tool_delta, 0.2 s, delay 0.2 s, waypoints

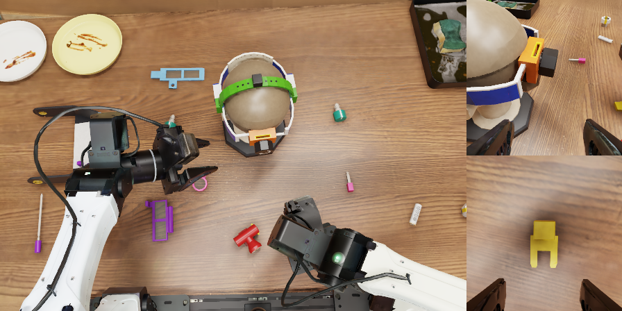R 123 828 92, -7 97 23, 95 0 31, 51. L -69 696 238, 89 37 28, 30 0 -95, 49. Camera 888, -3 94 33, 100 3 0

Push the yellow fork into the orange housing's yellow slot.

R502497521500501500499 L500500500500500500501
